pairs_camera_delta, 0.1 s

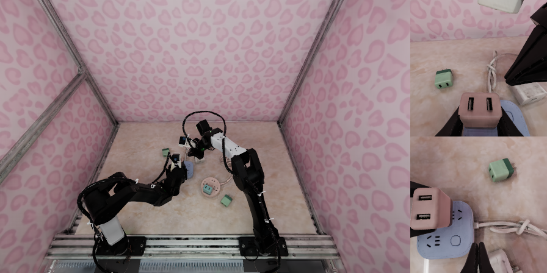R -85 99 963, -63 46 62, 7 -76 64, 0. L -138 141 925, 1 -52 85, 100 3 0, 39. Camera 891, -1 -64 -77

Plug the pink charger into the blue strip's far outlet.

R: position x=+0 y=+0 z=+0 | L: position x=+1 y=+1 z=+3 rotation rx=+0.9 ry=+0.6 rz=-1.3 grip=-39
